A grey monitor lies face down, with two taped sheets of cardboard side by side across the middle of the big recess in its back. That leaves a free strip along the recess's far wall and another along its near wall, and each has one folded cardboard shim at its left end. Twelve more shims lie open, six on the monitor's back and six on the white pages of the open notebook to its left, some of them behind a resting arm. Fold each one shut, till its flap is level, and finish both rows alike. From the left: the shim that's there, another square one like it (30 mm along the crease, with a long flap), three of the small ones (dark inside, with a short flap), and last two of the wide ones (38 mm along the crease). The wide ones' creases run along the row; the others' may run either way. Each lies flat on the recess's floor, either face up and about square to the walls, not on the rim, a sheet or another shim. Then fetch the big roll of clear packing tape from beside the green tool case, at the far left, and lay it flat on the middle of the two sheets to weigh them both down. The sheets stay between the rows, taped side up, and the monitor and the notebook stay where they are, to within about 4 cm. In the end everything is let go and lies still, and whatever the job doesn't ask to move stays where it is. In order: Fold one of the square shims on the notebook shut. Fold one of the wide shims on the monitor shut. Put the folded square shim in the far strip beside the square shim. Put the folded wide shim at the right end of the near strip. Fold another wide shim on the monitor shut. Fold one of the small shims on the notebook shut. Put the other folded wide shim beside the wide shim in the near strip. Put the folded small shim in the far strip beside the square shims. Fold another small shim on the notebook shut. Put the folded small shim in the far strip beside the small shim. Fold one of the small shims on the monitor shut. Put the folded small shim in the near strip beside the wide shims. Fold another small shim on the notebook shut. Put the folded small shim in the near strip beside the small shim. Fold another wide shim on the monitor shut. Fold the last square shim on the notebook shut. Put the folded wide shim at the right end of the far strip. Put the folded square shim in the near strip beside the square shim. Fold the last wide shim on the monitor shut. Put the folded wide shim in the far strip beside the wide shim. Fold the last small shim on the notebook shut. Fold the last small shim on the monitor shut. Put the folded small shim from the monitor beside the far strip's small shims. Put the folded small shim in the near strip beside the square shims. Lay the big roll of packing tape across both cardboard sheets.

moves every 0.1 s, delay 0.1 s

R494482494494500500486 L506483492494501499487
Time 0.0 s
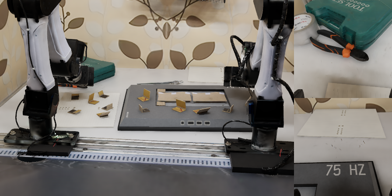C521 R581612579503536593600503496094 L435616594486544588599509511094

R488464488487501500486 L512465484489502498487
R481446482483501500492 L520448476485503498492
R478448475478503500500 L523447470481503497500
R478474463467504500500 L522468457473503499500
R480491455461505499500 L518483447467502502500
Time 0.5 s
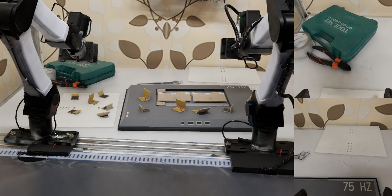C521 R573587578500538592600504499080 L444594591494548588600504504082

R481491452462506498500 L517485442467501502500
R481482450465507497500 L517477441470501502500
R480478449468508496500 L517473440472500502500
R481478449468508495500 L516472440473500502500
R483480448469509495500 L517476440473499502500
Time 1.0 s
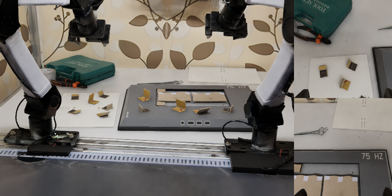C521 R557571566497567574600506499080 L457578574504571570600502493082

R485479447470509494500 L516478439474499502500
R491486454475509494500 L510486447478499502500
R499495461480509494500 L502493457482497503500
R507502469484508493500 L495499468486496503500
R507501476488507494500 L495499476489497503500
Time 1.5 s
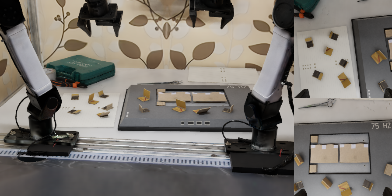C521 R546562553499585552600504494080 L467569557507586551599499487082

R505497483492505495500 L497497481492498502500
R503495487495504496500 L499495485494498501500
R503495489496503497500 L499495487495498501500
R502495491496503497500 L499495488496499501500
R501496492496503497500 L499495489496499501500
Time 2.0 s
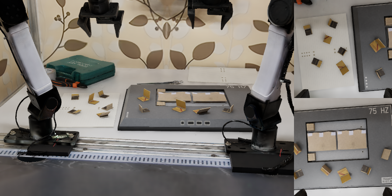C521 R545561548503590544600501491080 L468568552506589544599499488082

R500496492496502497500 L499495490497499501500
R502498493497502497500 L498496493497499502500
R504498494498502497500 L496498494498499502500
R505499496 L495498496
R504498497 L495498496
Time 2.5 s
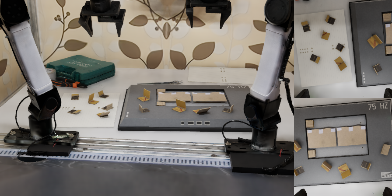C521 R544560546504591542599500489080 L470567550507591542599498488082

R503498498 L495498496
R503498498 L495498497
R503499498 L496498498
R503500499 L497498499
R503500500 L498499499
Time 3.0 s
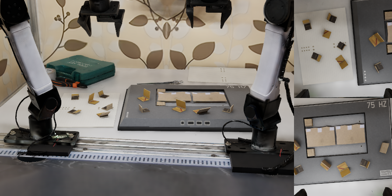C521 R544560546505591541599499489080 L469567549506591541599499489082

hold
hold
hold
hold
R493512499499494496500 L496511509499501503500
R486524497497489492500 L492522518497502506500
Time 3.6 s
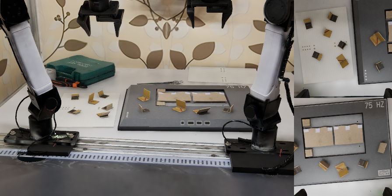C521 R545560546507591541599498488080 L468566548505591541599500489082

R481537495496484488464 L489532524495504509464
R480542496495482487464 L489538526493506510464
R480542498496481487481 L493538526493508509480
R480540499496481488500 L494538525494509508500
R480541499496480488500 L494538525494509508500
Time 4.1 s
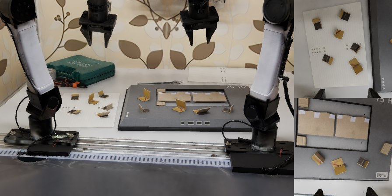C521 R538573543513592536598483508045 L463578557493594534599512488047

R481542499495480488500 L493539525494509508500
R482543499494480487500 L492539526493509508500
R483543498494480488500 L492540525493509508500
R484544498494479488500 L491540524493509508500
R485544497493479488500 L491541523493508508500
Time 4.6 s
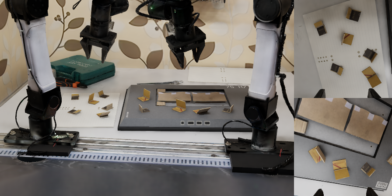C521 R531589541520593532590470532045 L459592566484595526595522479047

R487544497493479488500 L490541522493508508500
R488546497492479488500 L490542522494507509500
R493533498494485492500 L492530515496506506500
R496530498494486492500 L492528513497505506500
R497527499494486493500 L491525512497505506500
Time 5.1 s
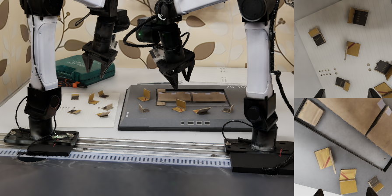C521 R526604541525592529577463553045 L457606573476595519591529470047

R499530497493486492500 L490528511496504507500
R501525496494489493500 L491523507496503506500
R502516496496492496500 L492520504497503505500
R502508496497495498500 L493517503498502504500
R503506496498497498500 L492518502497502504500
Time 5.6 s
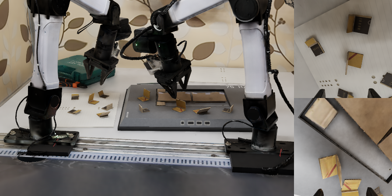C521 R525611541527592528568461562045 L456613576472594518588532466047

R504505496498497498500 L492519501496501504500
R504505495498498498500 L491517500496501504500
R504504496498498498500 L492516500497501504500
R502502497 L492516500497501504500
R501501498 L492516499497501504500
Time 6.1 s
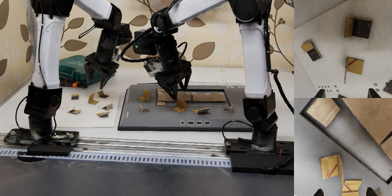C521 R526612541528592527566461564045 L456618577470594516587534464047

L492513499497501504500
L492510498498501503500
L492507498498501503500
L492507498498501502500
L492506497498500502500
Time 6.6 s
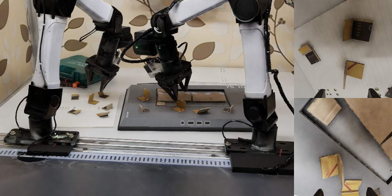C521 R526612541528592527566461565045 L456620578469594516586535462047

L492506497
L493505497
L496504498
L499502500
hold
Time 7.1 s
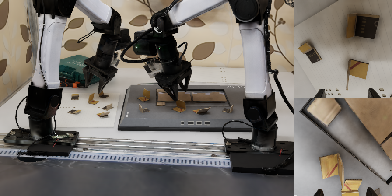C521 R526612541528592527566461565045 L454621577468593514585535462047

hold
hold
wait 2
R499509501 L500508500501502500500
R498516502500499501500 L499515501502503500500
R497521503 L499520500502504499500
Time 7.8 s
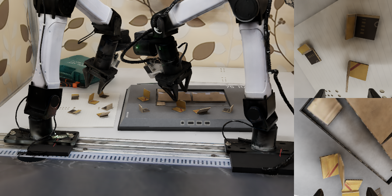C521 R526613540528592527566461565045 L454622577467593514585536461047

R495521504 L500518502502503499500
R493518506502499503500 L502514505503503498500
R494513506 L503508505502502499500
R495511505 L502508503
R495510505 L501508502
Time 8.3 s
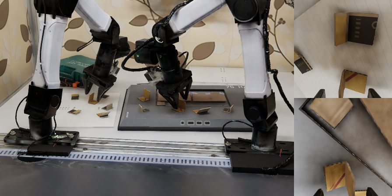C521 R526619540527592527565462565045 L453628577468593517584536459047

R497511505500500500500 L500510501
R498513504 L500510500
R498511504 L500507500
R499509503 L499505499
R500507503 L498506497499500501500
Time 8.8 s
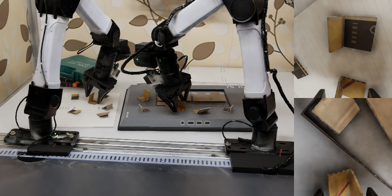C521 R525622540526592527565462565045 L454630577468593517584536459046

R500506502 L498506497
R500505503 L498506497
R500505503 L498506497
R500505503 L498506497
R500505503 L498506497
R500505503 L498506497
R500505503 L498506497
R500505502 L498506497
R499506501499500499500 L500507496
R498508499 L502508495
R496509497499501499484 L505509493498500501485
R494510495499501499484 L507510492498500501485
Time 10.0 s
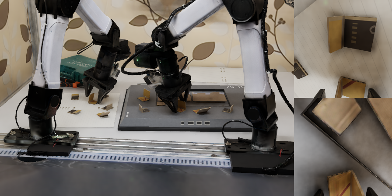C521 R525622540526592527565462566041 L454631577468593517584536458043

R495508496500501499476 L505509493498500501474
R497506499500501500484 L503507494498499500482
R498505500500502500490 L502505495498499500489
R499503501 L503503495
R498489500500502500512 L504488494499499499511
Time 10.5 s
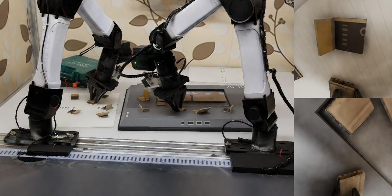C521 R524623539527592527564462567013 L455632577467593517583537458015

R497474500500502500512 L505474494499499499511
R495476500494502505507 L507475496499500493507
R493481501490502511500 L510478499500500485500
R498490503485502515528 L509485501501501480530
R501494507483501517528 L505491501500502477529
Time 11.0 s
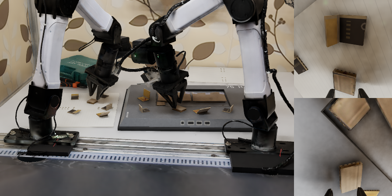C521 R524619538524595521566469568031 L455627577471594516585533458032

R500496508483499519515 L503496501500503476516
R497496507483498520500 L505497503501504475500
R494503504488497516500 L508495506503505474500
R492510502494496512500 L510494508504506473500
R491513501498496508500 L512499508505506479500
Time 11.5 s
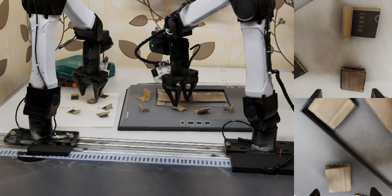C521 R527619541507600502572494569052 L451628576493599513590511459054

R492511502500497505500 L515502507505505485500
R492507505501499504500 L517504506505505490500
R494505505501499503500 L515501506504504492500
R496507504 L513501505503503494500
R498509503 L511503503502503495500
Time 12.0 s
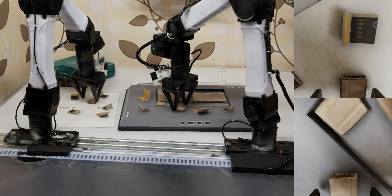C521 R526622541503600501571497571052 L451630578505599516590502457054

R498509503 L510506501501502495500
R498508504 L508508499500502496500
R497506504 L508509499500502496500
R497505504 L508506500501502496500
R498505503 L508503501501502496500
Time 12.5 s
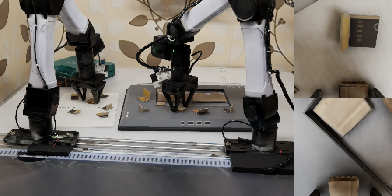C521 R526623541503600501570497571052 L452632578505599516590502457054

R498504503 L508502501501502496500
R498504502 L508502501501502496500
R499502502 L508502501501501496500
R499502502 L507502501501501496500
R499502502 L507502500500501496500
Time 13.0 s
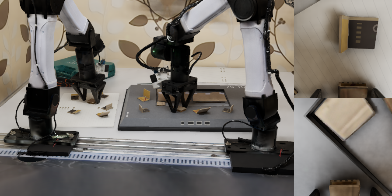C521 R526624541502600500570498572052 L452632578506598516590502456054

R499502502 L505502499500501497500
R499501501 L504502498
R499501501 L504502498
R499501502 L503502498
R499501501 L503502497
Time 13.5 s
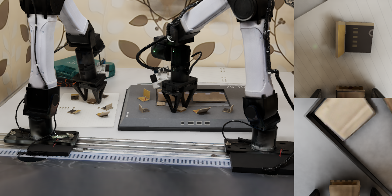C521 R526624541502600500570499572052 L453632579508598517590500456054

R499501501 L502501497
R499501501 L502501497
R499500502500501500471 L502500497499501499472
R499498502500501500471 L502498497499501499472
R500498501500501500484 L501497497499500500484
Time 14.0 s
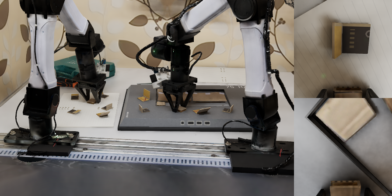C521 R525624541502600500570499572033 L454632579510598517589499455035

R501495501 L500497497
R501489500 L500492497
R501484500 L500487497
R505473504502495500500 L507476498499506500500
R510463506503488501500 L515465501499512500500
R521459509504483502500 L528460505500517499500
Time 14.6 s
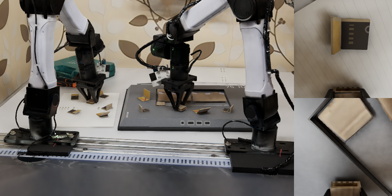C521 R525622542502600500568499573026 L454631578509598515589499454028

R528458512505480503500 L538461506502520499500
R534463514506478502500 L542469502501521499500
R536470514506476502500 L541478499499521500500
R537477513506475501500 L540483500498520500500
R539482512506474501500 L540486501498520500500
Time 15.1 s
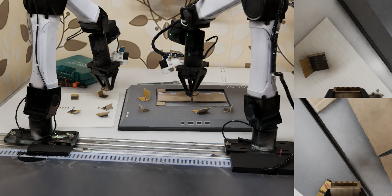C521 R537613548499600504553497585026 L468621581514598515575500434028

R539488510506474500500 L541487501498520499500
R538492510506473500500 L543486501499520499500
R536496511506473501500 L543487501500520499500
R533498512507473501500 L544488501500521499500
R527506511508473502500 L543489501500521499500
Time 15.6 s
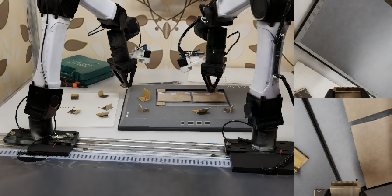C521 R554613553498600507530494595026 L485619582518598511556500417028

R522512510508473502500 L543489502500521498500
R513515504503479501500 L543490501500521498500
R507514501499485499500 L543490500500521498500
R500508500499491499500 L544490500501521498500
R499504497498495499500 L544491500501521498500
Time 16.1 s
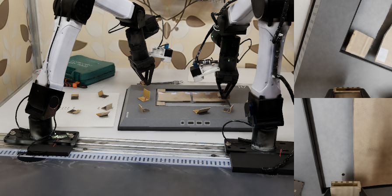C521 R563620555497600509507491599026 L502617584522597508533501406028

R499498496500497500500 L543492499501521498500
R499496497 L541493499500520498500
R499497496 L528493497500515499500
R500497496 L524494496499513499500
R500496496 L520494495499512499500
